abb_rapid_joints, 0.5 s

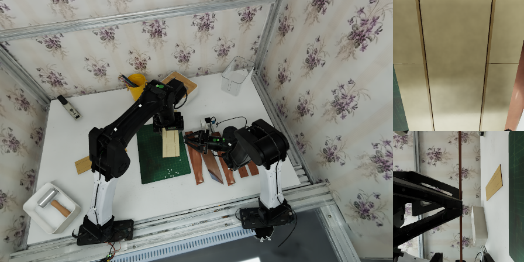R joints 23 119 32 86 -52 91, 309 -23 119, 25 97 -2, -2 -1 -100, 28. L joints -37 130 125 -86 1 -37, 347 43 131, -1 0 -100, 0 -100 0, 66. Camera -96 -36 877, 50 -3 -86, -9 -100 -1
T_ROB_R: MoveAbsJ [22.7,119.5,31.9,86.1,-52.5,91.2], vmax, fine, tool0;
T_ROB_R: g_MoveTo 28.4;
T_ROB_L: MoveAbsJ [-36.8,129.8,125.0,-85.7,0.5,-36.8], vmax, fine, tool0;
T_ROB_L: g_MoveTo 66.0;

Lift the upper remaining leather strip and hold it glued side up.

T_ROB_R: MoveAbsJ [31.0,121.6,37.8,82.8,-43.6,91.4], vmax, fine, tool0;
T_ROB_R: g_MoveTo 27.8;
T_ROB_L: g_MoveTo 61.6;
